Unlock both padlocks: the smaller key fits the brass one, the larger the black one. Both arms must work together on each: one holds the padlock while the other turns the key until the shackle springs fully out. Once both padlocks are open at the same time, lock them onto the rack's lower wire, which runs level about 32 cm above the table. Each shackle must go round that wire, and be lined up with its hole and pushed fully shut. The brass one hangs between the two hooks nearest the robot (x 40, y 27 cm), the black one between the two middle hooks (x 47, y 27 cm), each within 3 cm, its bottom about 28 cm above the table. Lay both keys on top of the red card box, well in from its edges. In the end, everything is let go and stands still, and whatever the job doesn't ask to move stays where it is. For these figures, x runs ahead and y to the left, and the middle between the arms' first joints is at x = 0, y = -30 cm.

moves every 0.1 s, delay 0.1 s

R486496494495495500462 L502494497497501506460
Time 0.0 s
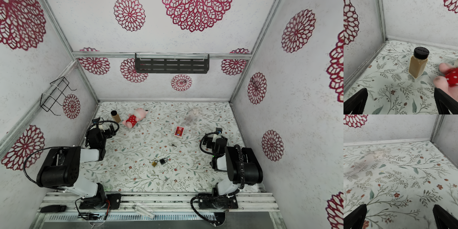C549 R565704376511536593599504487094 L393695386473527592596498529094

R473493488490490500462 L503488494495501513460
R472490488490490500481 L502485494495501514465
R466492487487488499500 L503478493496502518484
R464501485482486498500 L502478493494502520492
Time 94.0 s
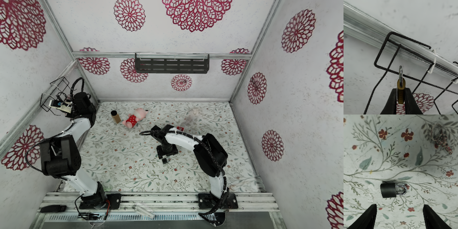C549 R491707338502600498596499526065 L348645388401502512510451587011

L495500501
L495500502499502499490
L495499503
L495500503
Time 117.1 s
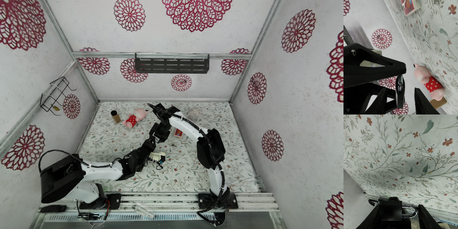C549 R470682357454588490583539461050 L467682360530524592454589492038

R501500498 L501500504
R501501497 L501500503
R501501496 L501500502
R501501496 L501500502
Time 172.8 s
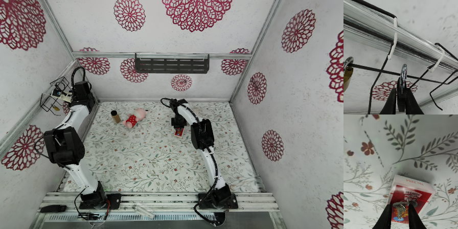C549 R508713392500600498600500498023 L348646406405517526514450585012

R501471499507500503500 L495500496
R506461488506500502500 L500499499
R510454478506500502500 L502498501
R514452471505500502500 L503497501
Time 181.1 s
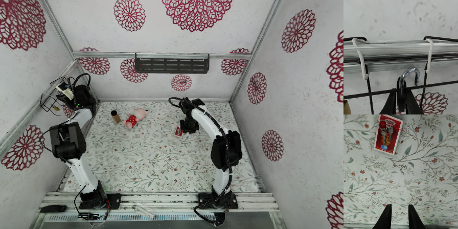C549 R520683364498600504600502498023 L340647405401498516516498599012

L507508505497504499490
L507508505497503499490
L507508505497503499490
L505508503497503499490
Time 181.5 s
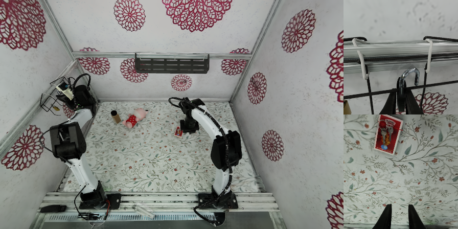C549 R520683364498600504600502498023 L340647405401498516516498599012

L504507503496502499490
L504507502496502499490
L503506501496501499490
L502506500496500499490
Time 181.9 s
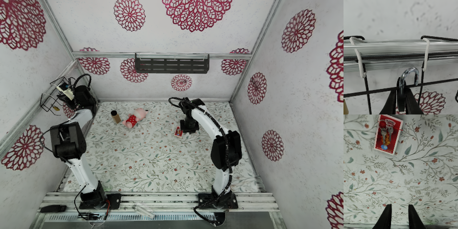C549 R520683364498600504600502498023 L341648406402497518518498598012

L501505499496500499490
L500504499497500499490
L500504499497500499490
L500504499
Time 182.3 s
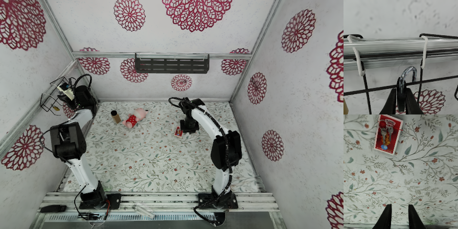C549 R520683364498600504600502498023 L341648406402498519519499598012

L500504499
L500504500
L500504500
L500504500
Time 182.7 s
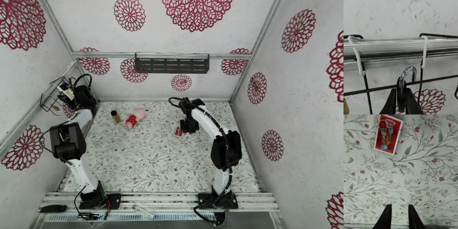C549 R520683364498600504600502498023 L342648406402499519519500598012

L500504500
L500504500
L500504500
L500504500
L500504500
L498503501
L496503502499501500490
L494503503499502500490
L492503504499503500490
L493504504499503500490
L494503504
L493496501502500501490
L493493498504498501490
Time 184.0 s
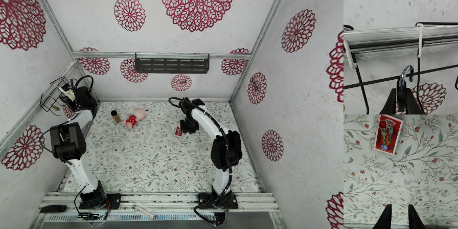C549 R520683364498600504600502498023 L342651406402501522522504598012

L493492498504498501490
L493491498505498501490
L493491498505498501490
L493490499505498502490
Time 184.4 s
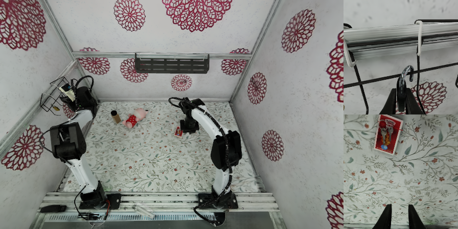C549 R520683364498600504600502498023 L342652406402501522522506597012

L493490499506498502490
L493490499506498502490
L494490499506499501490
L495492500505499501490
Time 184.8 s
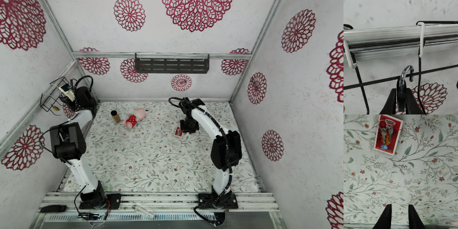C549 R520683364498600504600502498023 L341651406402501521521504598012

L497493501503499501490
L499494502503500501490
L499495502
L499499501
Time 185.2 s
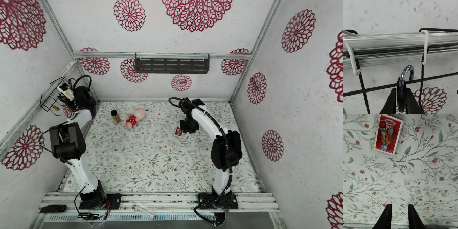C549 R520683364498600504600502498023 L341650406402499521521501598012

hold
hold
L505500501
L511500502
L513500502
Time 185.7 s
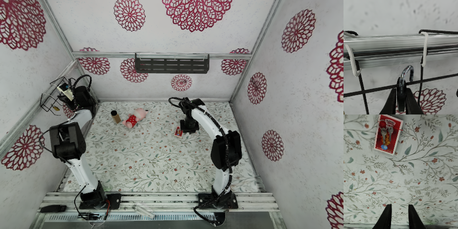C549 R520683364498600504600502498023 L341649406402499520520501598012

L514500503
L516500505
L519501508499502500490
L519502508499503500490
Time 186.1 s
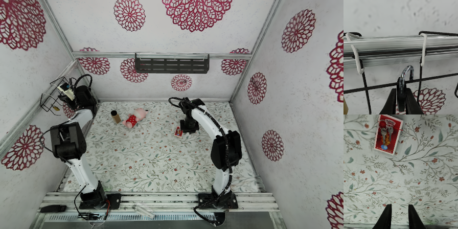C549 R520683364498600504600502498023 L342649406402498519519500598012

L519503508499503500490
L517503505
L516503503498501500490
L516503502498500499490
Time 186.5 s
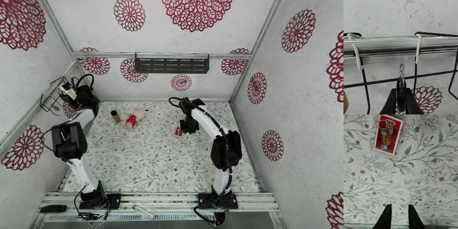C549 R520683364498600504600502498023 L344648407402498519519500598012

L515504501
L515504501498500499490
L514505501498500499490
L514505501498500499490
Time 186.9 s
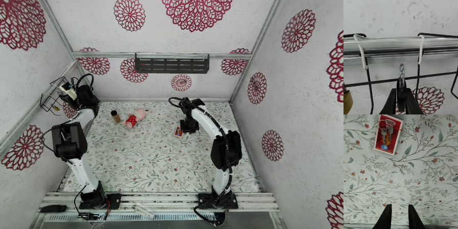C549 R520683364498600504600502498023 L344648406401498516516499599012

L513505501498500499490
L511505500497500499490
L509506499497499499490
L506506497497499499490
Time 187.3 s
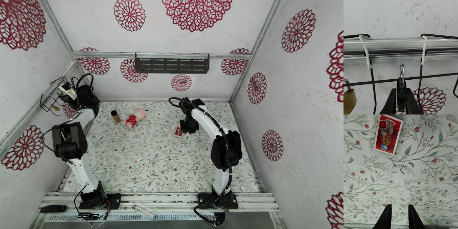C549 R520683364498600504600502498023 L344648405401498514514499599012

L504506496497498499490
L503506497
L501506497
L500506496497499499490
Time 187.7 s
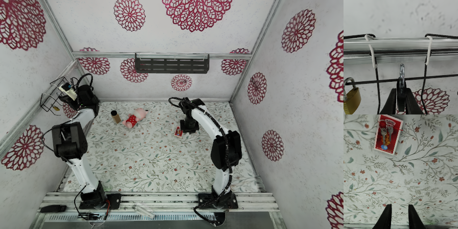C549 R520683364498600504600502498023 L344648404401498511511499599012

L502506497
L500506496497499499490
L498506496497498499490
L498506496497498499490
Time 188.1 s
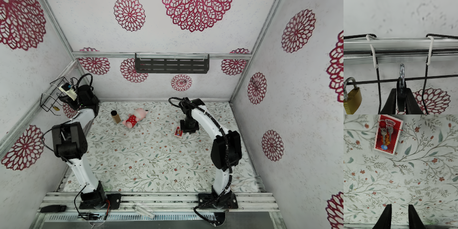C549 R520683364498600504600502498023 L344648403401498510510499599012

L499506497
L501506499
L502506500
L502506500
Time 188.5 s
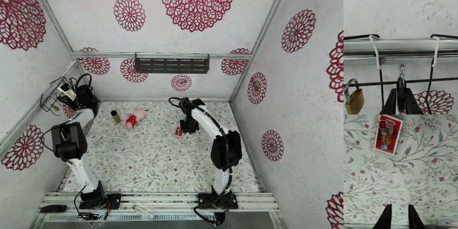C549 R520683364498600504600502498023 L343648402400498508508499600012

L502505500
L502505500
L502504500
L502503500
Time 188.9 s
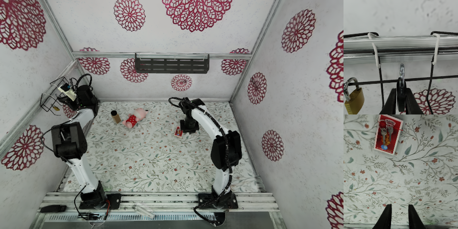C549 R520683364498600504600502498023 L343649402400499508508501600012

L502502500
L501501500
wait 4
L500503500
L499504502499501500490
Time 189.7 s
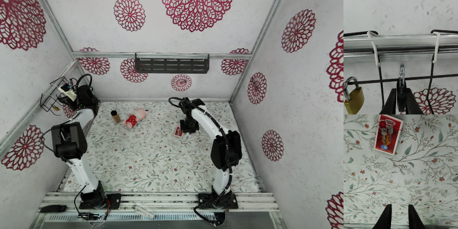C549 R520683364498600504600502498023 L343649402400499508508502600012

L499505503
L499506504499502500490
L499507506
L498508507499503500490
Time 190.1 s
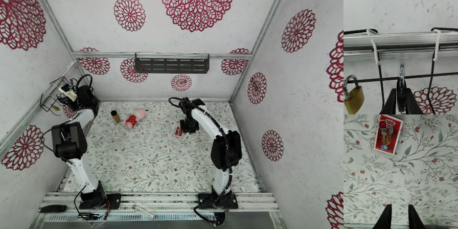C549 R520683364498600504600502498023 L343650402400499508508502600012

L499508508499503500490
L498507507499503500490
L498506506
L499504505
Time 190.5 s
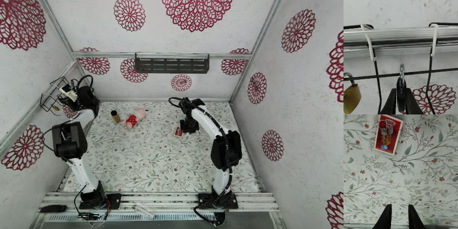C549 R520683365498600504600502498023 L343651403400500509509503600012

L499504505
L498504504
L499504504
L498503503
L498501502
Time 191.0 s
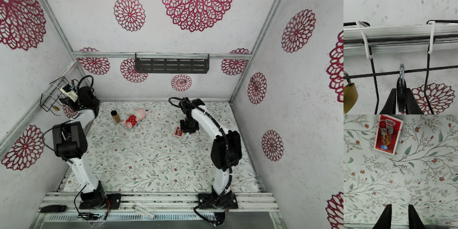C549 R520683365498600504600502498023 L343652403401500511511504599012

hold
hold
hold
hold
